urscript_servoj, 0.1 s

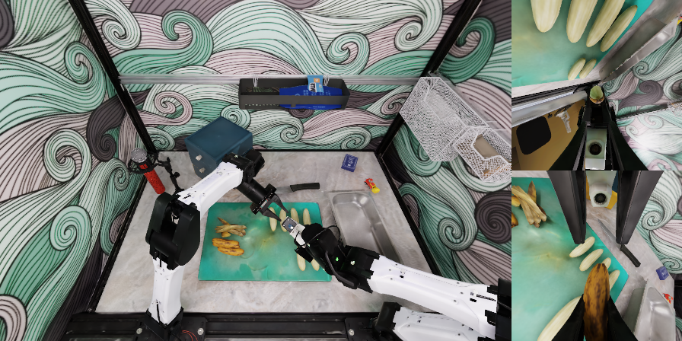R joints 52 71 35 -8 25 -14, 259 -86 122, 75 26 -62, 61 -64 47, 25. L joints -29 119 103 -68 56 -62, 293 -23 173, -36 -75 -56, 60 -65 47, 29. Camera -58 58 799, 65 0 -76, 0 -100 0
servoj([0.9062, 1.2387, 0.6167, -0.1433, 0.4450, -0.2515]) # right
rq_move(187) # right
servoj([-0.5128, 2.0843, 1.7940, -1.1893, 0.9791, -1.0773]) # left
rq_move(177) # left

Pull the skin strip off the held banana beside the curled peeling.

rq_move(190) # right
servoj([-0.5265, 2.0821, 1.7790, -1.1657, 0.9755, -1.1032]) # left
rq_move(175) # left
